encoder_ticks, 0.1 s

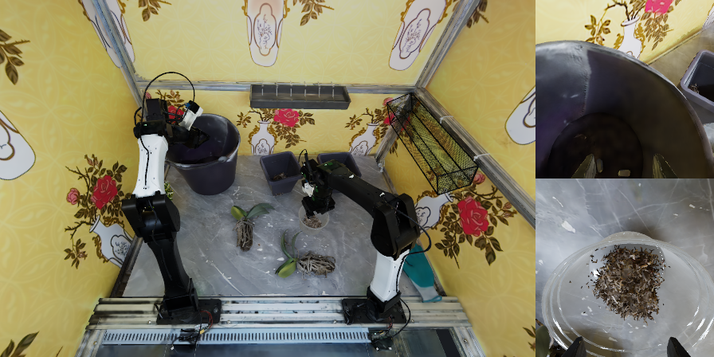R joints 28 110 93 -74 -1 9, 316 -137 109, -2 -1 -100, 33 -94 0, 55. L joints 11 118 130 -56 39 30, 524 295 323, 65 -52 -55, -61 -79 2, 40. Camera -141 67 857, 65 -2 -76, -1 -100 2
2371,3305,3101,1208,2041,2148,55,2169,3390,3525,1406,2496,2393,40

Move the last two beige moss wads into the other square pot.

2370,3318,3036,1295,2043,2143,55,2169,3390,3525,1406,2496,2393,40
